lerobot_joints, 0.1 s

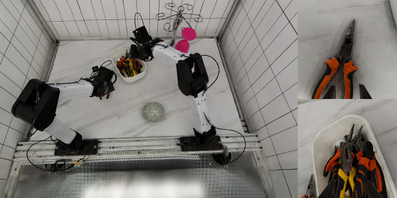R joints 32 126 106 -29 -5 33, 487 21 128, 51 43 -75, 15 -90 -41, 37. L joints -30 90 42 -14 -21 -46, 325 186 46, 56 9 -82, 32 -94 12, 29. Camera -183 -34 845, 47 -2 -88, -4 -100 1
{"right_j1.pos": 31.7, "right_j2.pos": 126.5, "right_j3.pos": 105.8, "right_j4.pos": -28.7, "right_j5.pos": -5.3, "right_j6.pos": 32.7, "right_grip.pos": 39, "left_j1.pos": -29.5, "left_j2.pos": 90.3, "left_j3.pos": 42.0, "left_j4.pos": -13.6, "left_j5.pos": -21.4, "left_j6.pos": -45.7, "left_grip.pos": 31}

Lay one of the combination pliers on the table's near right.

{"right_j1.pos": 32.1, "right_j2.pos": 127.3, "right_j3.pos": 107.1, "right_j4.pos": -29.5, "right_j5.pos": -5.8, "right_j6.pos": 33.0, "right_grip.pos": 39, "left_j1.pos": -30.3, "left_j2.pos": 83.5, "left_j3.pos": 49.1, "left_j4.pos": -27.8, "left_j5.pos": -21.7, "left_j6.pos": -46.9, "left_grip.pos": 32}
